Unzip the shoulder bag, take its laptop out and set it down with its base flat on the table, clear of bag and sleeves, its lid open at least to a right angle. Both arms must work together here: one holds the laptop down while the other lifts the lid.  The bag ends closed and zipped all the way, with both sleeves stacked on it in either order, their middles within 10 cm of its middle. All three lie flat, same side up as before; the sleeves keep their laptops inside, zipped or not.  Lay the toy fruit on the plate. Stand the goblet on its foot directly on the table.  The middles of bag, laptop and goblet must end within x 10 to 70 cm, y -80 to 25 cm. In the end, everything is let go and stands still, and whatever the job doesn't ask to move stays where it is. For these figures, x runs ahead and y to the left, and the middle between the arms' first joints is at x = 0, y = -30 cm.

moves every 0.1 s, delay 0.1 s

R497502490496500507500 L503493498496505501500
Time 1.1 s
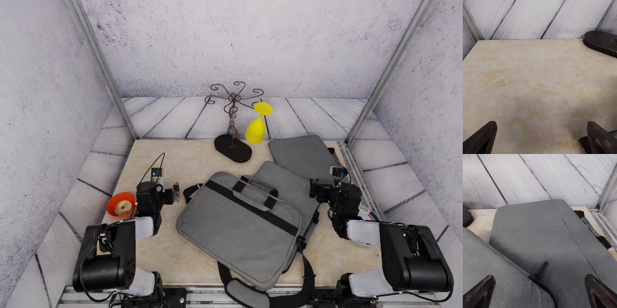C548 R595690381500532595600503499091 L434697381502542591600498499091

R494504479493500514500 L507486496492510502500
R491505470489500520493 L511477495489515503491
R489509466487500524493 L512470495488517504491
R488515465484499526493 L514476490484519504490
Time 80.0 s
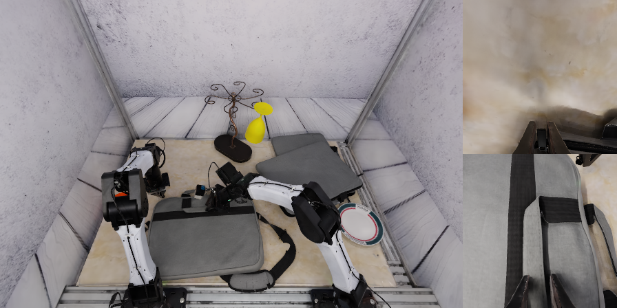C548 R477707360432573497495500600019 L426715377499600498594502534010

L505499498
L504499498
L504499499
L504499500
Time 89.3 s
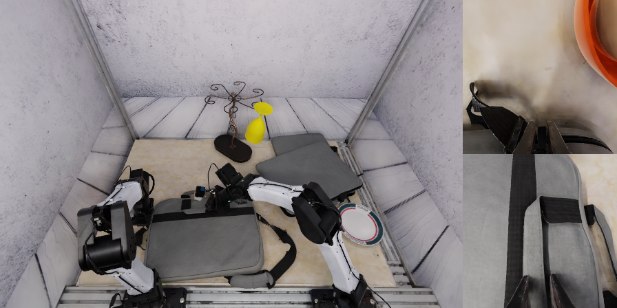C548 R476707359432573496494499600019 L418714347484599500489498599011

R500500504499501500536 L502501496498501499509
R499501502499500501523 L503501497499501499507
R497501495499497501500 L505502499
R496500495499496501500 L505502500
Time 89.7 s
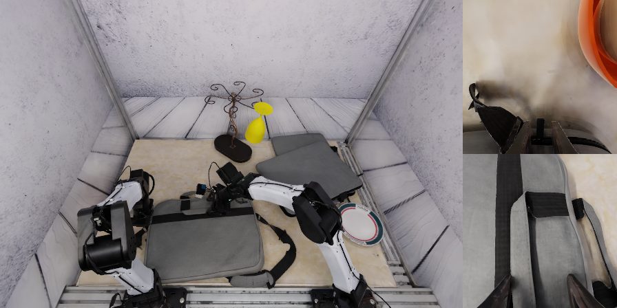C548 R477707361433574499499500600054 L417714346482598498489500599019

R496500496500496502500 L504501500
R497500496500496502500 L504501500
R508485497500496502500 L504488501
R520470498500497501500 L504474501
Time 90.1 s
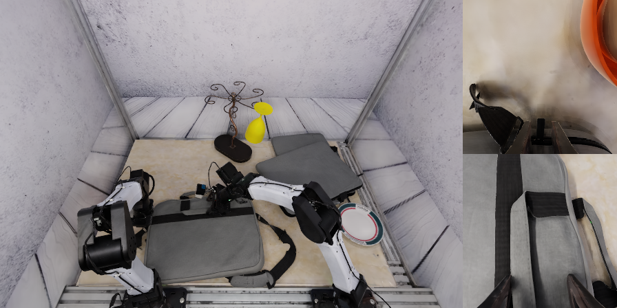C548 R477707361433574499498500600054 L417714346482598497489501599019

R529465501496500501500 L504462502501501497500
R535461504492504501500 L504452504503501498500
R531459510489508504500 L503444511506501498500
R525459511486511507500 L502442514509501499500
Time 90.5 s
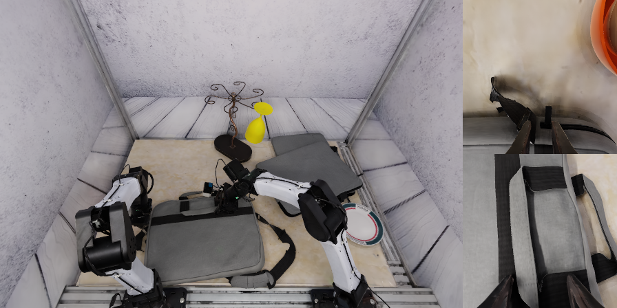C548 R489707362439579494501509600054 L418706340485598487489511599019

R520458511484513509494 L499455521509521499500
R518457512482514509494 L498469526508542497500
R518457513481515509493 L497480527506560496507
R517457515482516509500 L496483532506569495507
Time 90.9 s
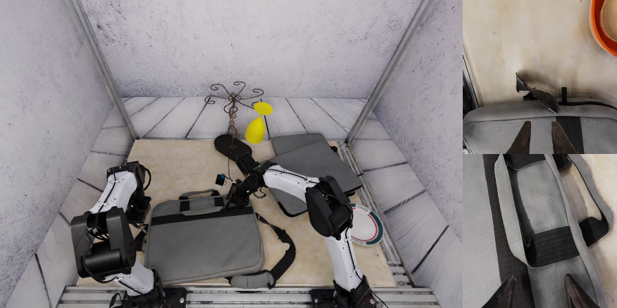C548 R499706364439578487514526596048 L419699337486597482510519598020

R513458516483515511500 L496483536507574495508
R510458518484515513500 L495483538508576495500
R508460519484514513495 L495484539508577494506
R508463519483514512495 L494484540509577494500
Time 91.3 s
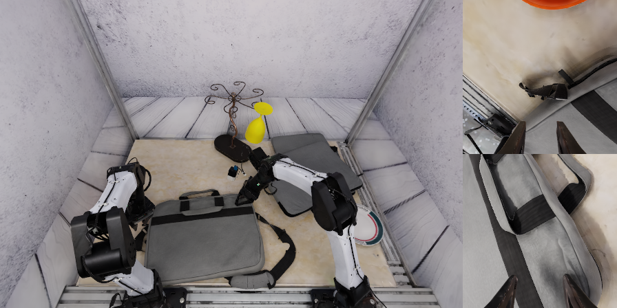C548 R509704367439577481531545584045 L419698335486597480571524567030

R508466519483513509500 L494484540509577494505
R508468518483512507500 L494484541509578494500
R508471517483511505500 L494484541509578494506
R509473516483511504500 L494484541509578494500
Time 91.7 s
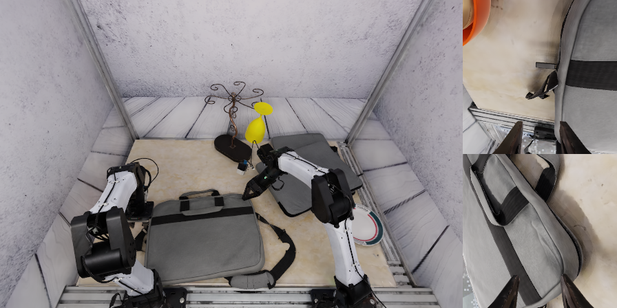C548 R517705372438574474543560567041 L419698334486597480599514500036

R510476515483510504500 L509484545513563495507
R510477514483510503500 L523485548516549495505
R504475512488508505500 L524485548519532496500
R504475511488509504500 L530485548520525495505
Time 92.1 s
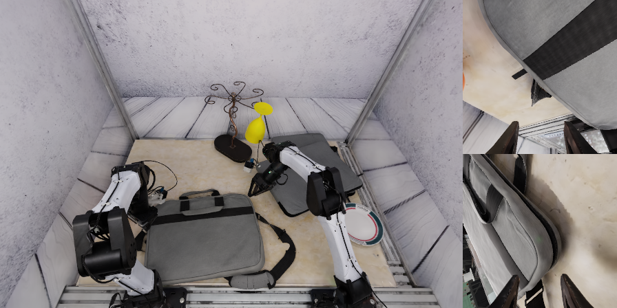C548 R524708375440571464553569549041 L422698335485597481583502444044

R504475512488509504500 L535485548520521494505
R501474513491509505500 L531485547520516494500
R499473509495507506500 L537485549520517492505
R500475502497505504500 L540486549520517491505
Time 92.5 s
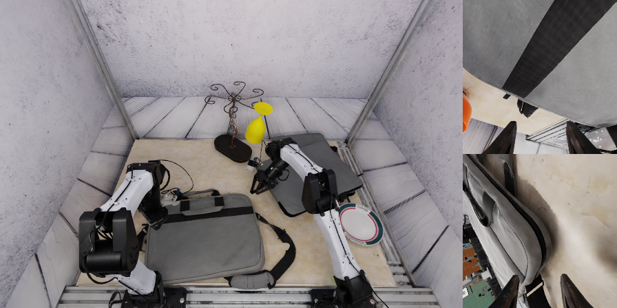C548 R526708378438567459556574537041 L432697338486598484568498426050

R500476501498504504500 L535488547519514491500
R500476501498504504500 L542489547518516490505
R500476501498504503500 L546489548518517489505
R500476501498504503500 L541488548519515489500
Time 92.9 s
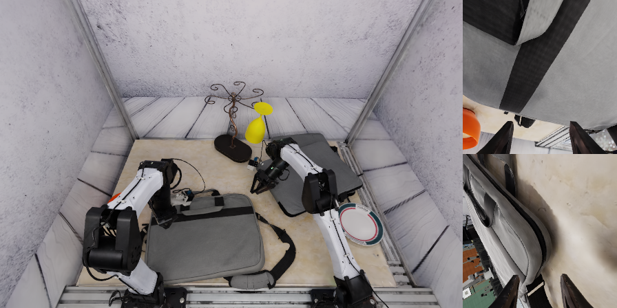C548 R526708378438567459556574536041 L439698340487598485557495418056

R499477499498503503500 L546488547518516488506
R497480495497502503500 L549488548518517487505
R496483492496501503500 L544488548518515488500
R497484492496501502500 L548488546517516486505
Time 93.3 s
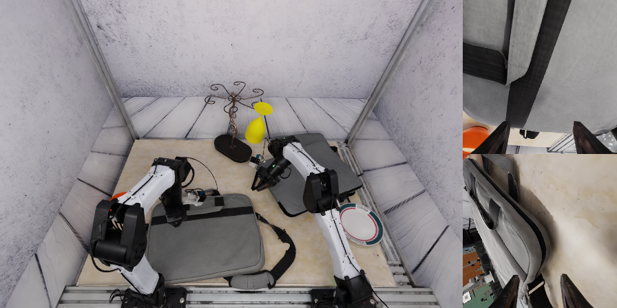C548 R527706381436566462556575535041 L449698343489598486542492410063

R499486492497500501500 L547488545517515486505
R500488492 L548488546517515485500
R502489493 L541488542517511486500
R502491493497500499500 L538487541517509486505
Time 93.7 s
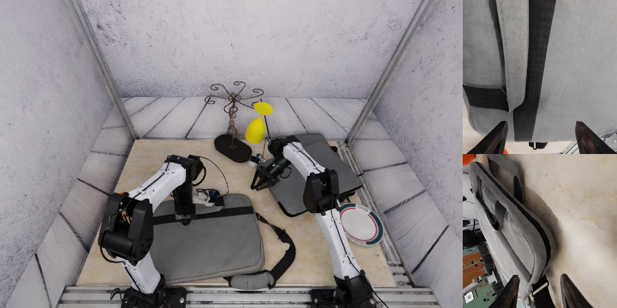C548 R526704381434565463555576535041 L458699346491599486528489405067

R503494492496500498500 L536487541517508487505
R503498491495500498500 L537486542517508487500
R503500491495500498500 L536487540517508487500
R503500491495500498500 L534487538516506487500
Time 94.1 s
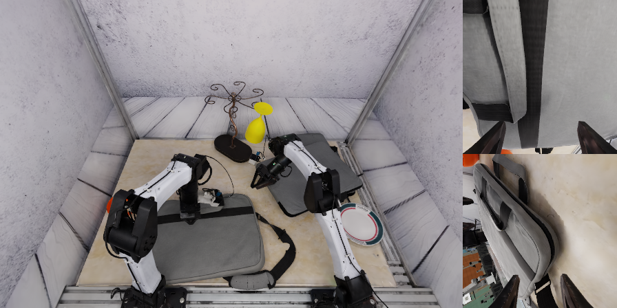C548 R526702381433565464554576536041 L463699347492599487519488403072

R503501491495500498500 L533487538516506486500
R503501492495500498500 L533487539516506486500
R503502493495499498500 L533487538516506486500
R502501493496499498500 L532486537516505487500
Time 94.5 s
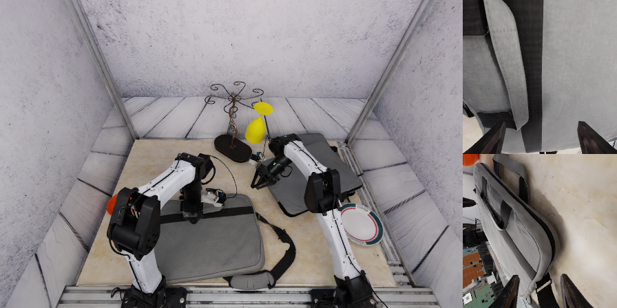C548 R526702381433565463555576535041 L465699348493599486515488402072

R502501493496499498500 L530486536516504487500
R502501493496500498500 L527486536516503487500
R502501493496499498500 L525486535516502488500
R503501493496500498500 L524486535516501488500
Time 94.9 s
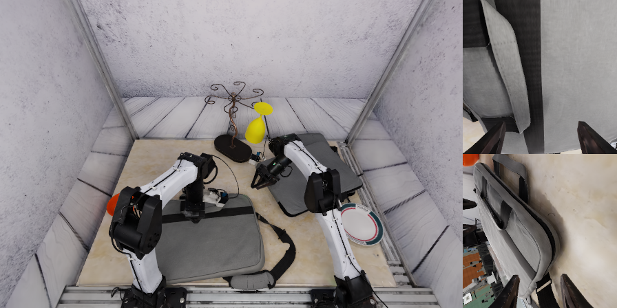C548 R526702381433565463555576535041 L467699348494599487513487402072

R503501493496500498500 L524486535516501488500
R502501493496499498500 L524486535516501488500
R502501493496499498500 L522488533515501489500
R503501493496500498500 L518492527513501491500
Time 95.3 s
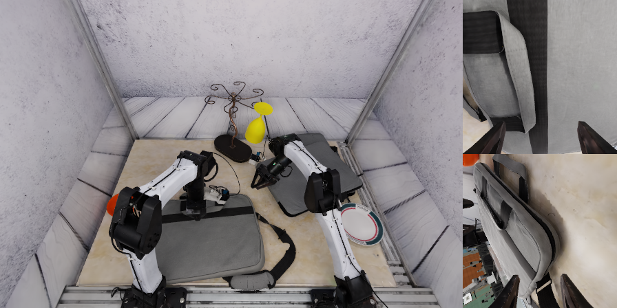C548 R526702381433565464555576536041 L470697352499600492512492401072

R503501493495500498500 L512496521510501494500
R503501493495500498500 L508497516508500496500
R502500493496500498500 L505497512507500497500
R502500493496500498500 L503497508505500498500
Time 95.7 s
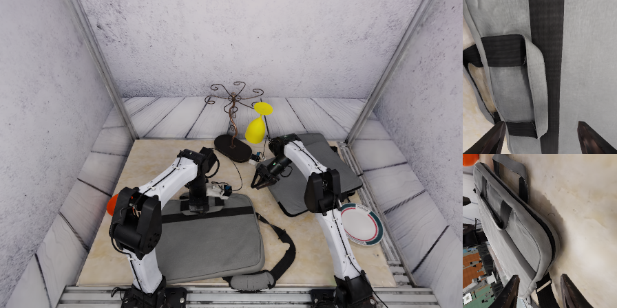C548 R526702381433565463555576535041 L472697356503600497511497401072

R502500493496500498500 L501497504503500499500
R502500493495500499500 L500497501
R502500493496500499500 L499497499
R502500493495500499500 L499498498
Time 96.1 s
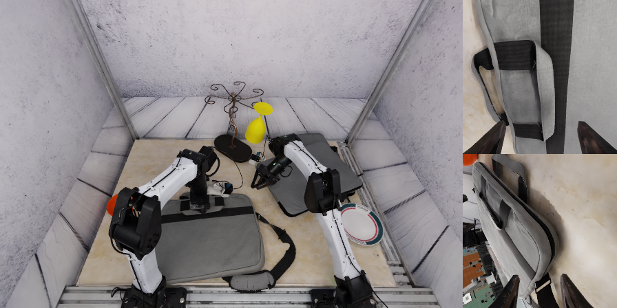C548 R526702381434565463555576536041 L473696358505600500511500401072

R502500493496500499500 L499499498
R502499494496500499500 L499500498
R501499494496500499500 L499501498
R501498495496500499500 L499501498
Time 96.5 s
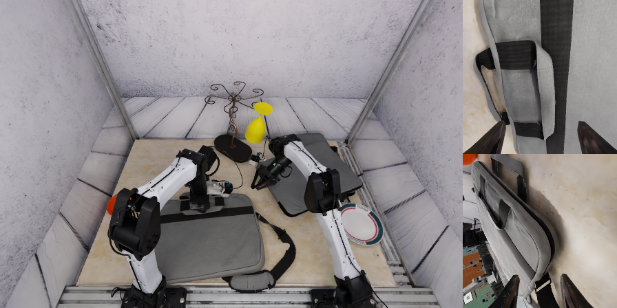C548 R526703380434565463555576535041 L473696358505600501511501401072

R501498495496500499500 L499501499
R501498495496500499500 L499501499
R502499493496500499500 L499501499
R502500492495500499500
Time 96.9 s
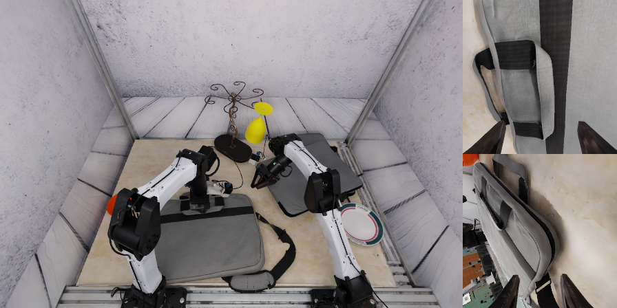C548 R526702381434565464555575536041 L473696357505600501511500401072

R502501492495500499500
R502501492495500499500
R502501492495500499500
R502500492495500499500 L498511498500498500500
R502499493495500499500 L497520497
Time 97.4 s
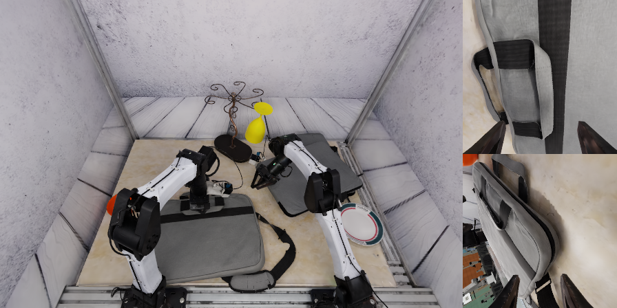C548 R526702381434565463555576536041 L473696357505600500511500401072

R502499494496500499500 L496525495500497500500
R502499494496500499500 L497523498501497500500
R502497494496500499500 L499518502502497499500
R502497494496500499500 L500514504503497499500
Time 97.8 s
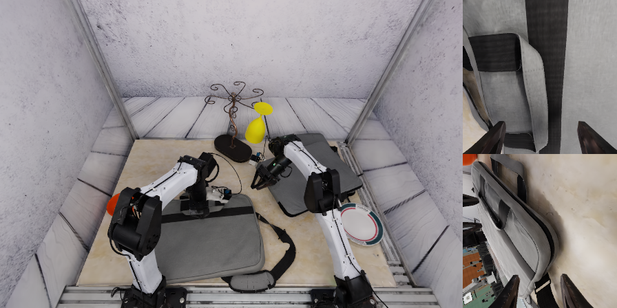C548 R526703380434565463555576535041 L472703355504600498511498401072

R502497494496500499500 L499513503502497499500
R502497494496500499500 L499513502502497499500
R502496494497500499500 L499513502
R502495494497500499500 L500513501
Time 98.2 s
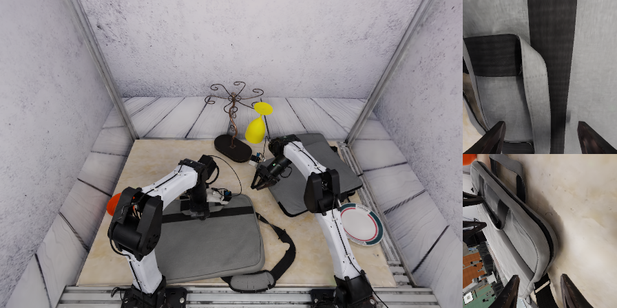C548 R526703380434565463555576535041 L472705355504600500512499401072

R502495494497500499500 L500513501
R502495494497500499500 L499510501
R502495494497500499500 L499508501
R502495494497500499500 L499506501500498500460
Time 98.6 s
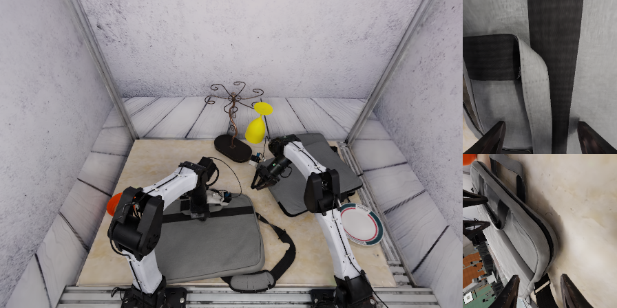C548 R526703380434565463555576535041 L472707355505600501512500401072

R502495494497500499500 L499506500499499500460
R502495494497500499500 L499506499499498501460
R502496494497500499500 L499506499499498501476
R502496494497500499500 L499506497498499500485
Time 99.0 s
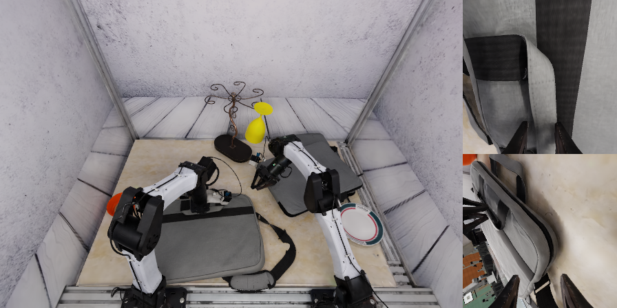C548 R526703380434565463555576535041 L472707357505600503513502401019

R502496494497500499500 L498506495497499500490
R502496494497500499500 L498506495497500500491
R502496494496500499500 L499506495497500500492
R502496494497500499500 L499506495
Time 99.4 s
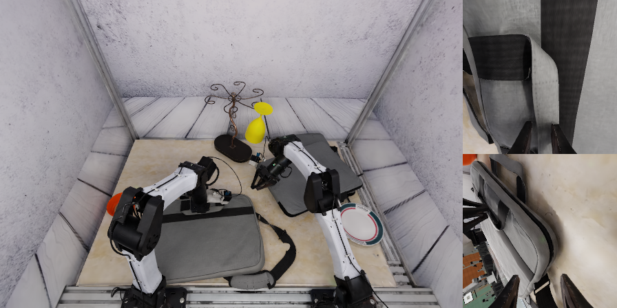C548 R526703381434565463555576535041 L472708357505600503514502401017

R502496494497500499500 L499505495
R502496494496500499500 L499505495
R502496494496500499500 L499505495
R502496493496500499500 L499505495
R502497493496500499500 L499505495
R502498492495500499500 L499505495
R502498492495500499500 L499505495
R502498492495500499500 L499505495
R502498492495500499500 L499505495
R502498492495500499500 L499505495
R502498492496500499500 L499505495
R502498492496500498500 L499505495
R503498493496500498500 L499505495
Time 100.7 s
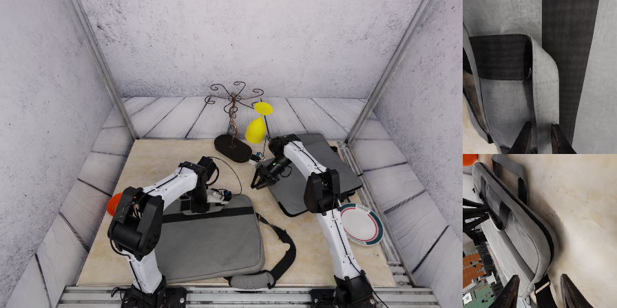C548 R526703381434565463555576535041 L472708357505600503514502401017

R502498494496500499500 L499505495
R502498494496500499500 L499505495
R502498494496500498500 L499498495500501501490
R502498494496500498500 L499491495503501501490
R502497494496500499500 L499484495506501502490
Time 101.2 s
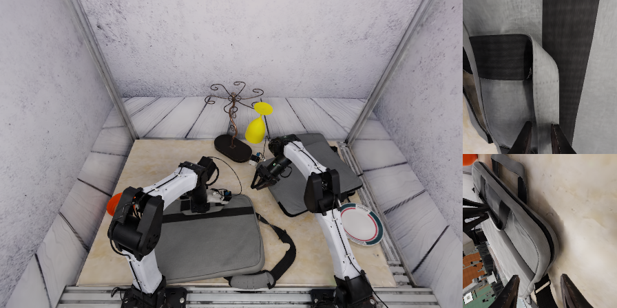C548 R526703381434565463555576535041 L472708356505600503514502401017

R502498493496500498500 L498477496509501502490
R503499493496500498500 L499466497513501502490
R503499493496500498500 L500457496517500503490
R503499493496500498500 L500450493519500503490
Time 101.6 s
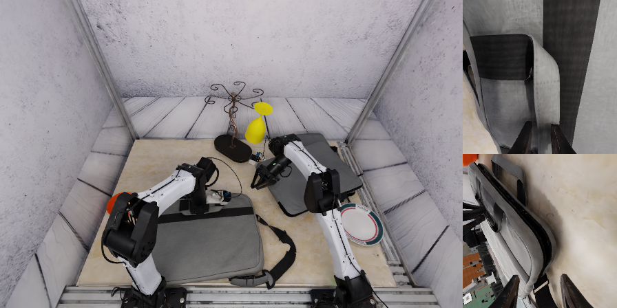C548 R526703381434565463555576535041 L472704355504599510514509401017

R503499493496500498500 L500446491521500503490
R503499493496500498500 L500447485521500503490
R503499493496500498500 L499448481520499503490
R503499493496500498500 L499451477520499503490
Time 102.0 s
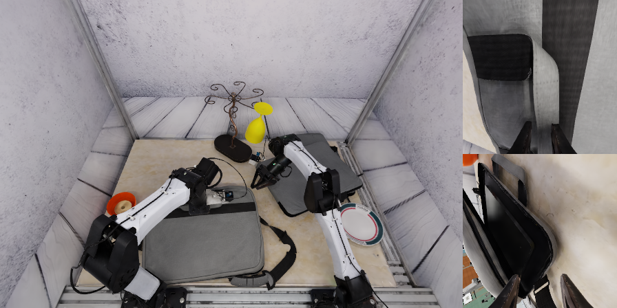C548 R526703381434565463555576535041 L473690353502595530512530405017

R502499493496500498500 L499454474519498503490
R502499493496500498500 L498456470518498502490
R503499493496500498500 L498458466518498502490
R502499493496500498500 L496469474512498501490
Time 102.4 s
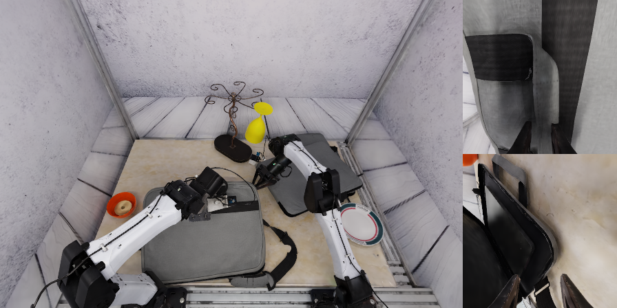C548 R526703381434565463555576535041 L475678346499587550510550414017

R502499493496500498500 L494480484506497500490
R502499493496500499500 L493490492501497500490
R502499493496499499500 L493492495
R502499494496499499500 L493492495500497500490
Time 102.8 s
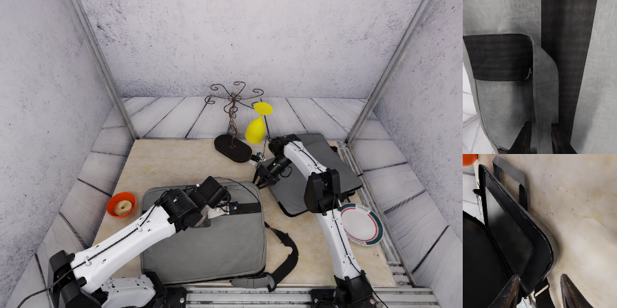C548 R526703380434565463555576535041 L475673342499583556509556418018

R502498495497499499500 L493492495500497500490
R502498495497499499500 L493492495
R502499494496499499500 L493493495
R502500493496499499500 L494494496
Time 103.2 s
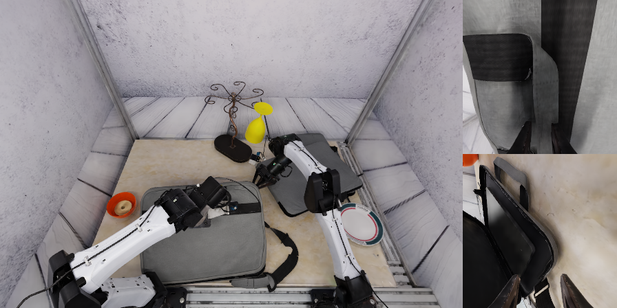C548 R526702381433565464555576536041 L475672342499583556510556418018

R503501492495499498500 L495496497
R503501492495500498500 L496498498
R503502492494500498500 L498499499
R503502491494500498500
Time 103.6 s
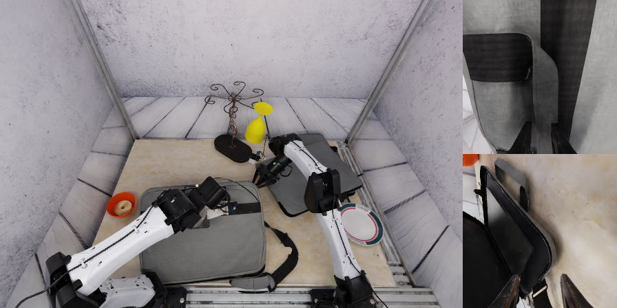C548 R526702381434566464555575537041 L475671341499583556510556418017

R503502491494500498500
R503502491494500498500
R503502491494500498500
R502502491494500498500
R497503480494498497500
R492505469494497496500
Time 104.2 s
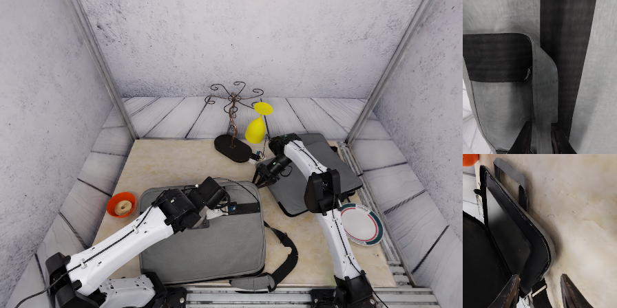C548 R526703380434565463555576536041 L474671340498583556510556418017

R486504461496496495500
R479494467504496497500
R475489481512496500500
R475494494517498502500
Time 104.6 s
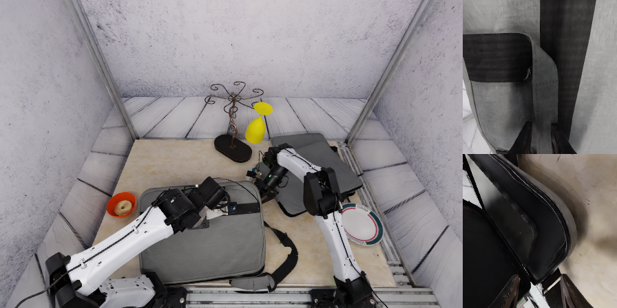C548 R524706362443562446560576525041 L474671340498583556510556418017

R479500508518499504500
R480508514518500505500
R480511519518501507500
R480511519517501507500
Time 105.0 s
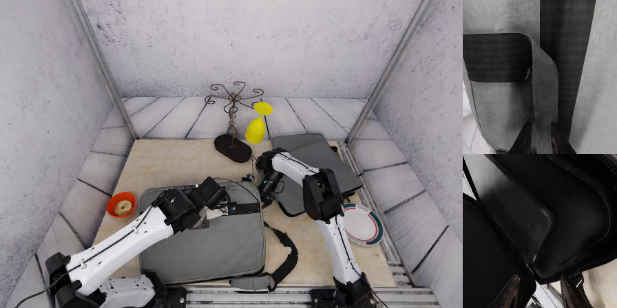C548 R520706354448564443562574527041 L474671340498583556510556418017

R481506522518501508500
R480504524519501509500
R482504524518501509500
R482504524517501509500
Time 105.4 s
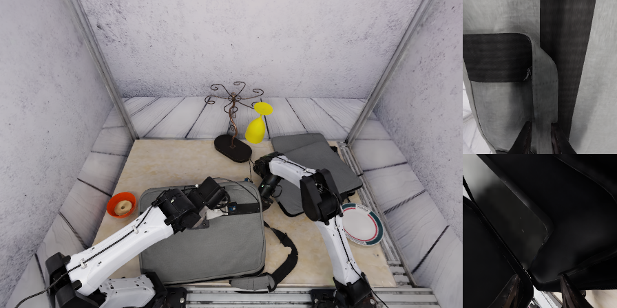C548 R519709352449565443562573528041 L474671340498583556510556418017

R481504524517501509500
R481505523517500509500
R481507521516500508500
R482505522516501508500
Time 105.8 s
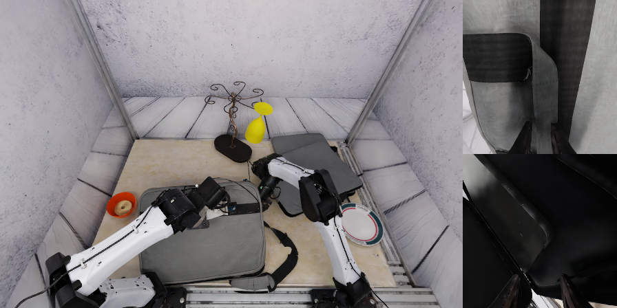C548 R517711352450565443562573530041 L474671340498583556510556418017

R484504523515501508500
R486503525515502508500
R486502526515502508500
R486502526515502508500
